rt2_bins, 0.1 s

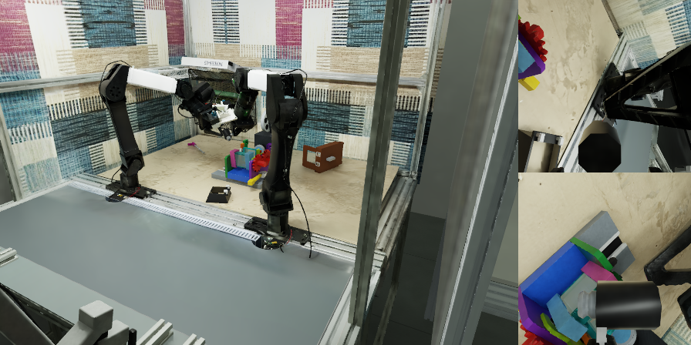R 213 -28 221, 25 47 -84, 51 67 53, 5. L 213 36 227, -18 -89 -41, -45 -29 84, 48. Camera -864 -705 576, 82 44 -37, 47 -88 0

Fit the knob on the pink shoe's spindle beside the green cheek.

0 128 128 128 128 128 128 255 128 127 128 128 128 128 125
